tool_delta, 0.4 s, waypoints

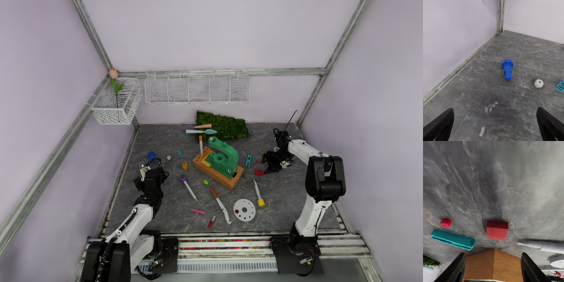R 289 829 485, -37 93 4, 7 8 -99, 60. L -312 759 413, -46 42 78, 86 -1 51, 91. Camera 888, 0 78 63, 100 0 0

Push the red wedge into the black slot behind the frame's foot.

R504503502494497507501 L500500500
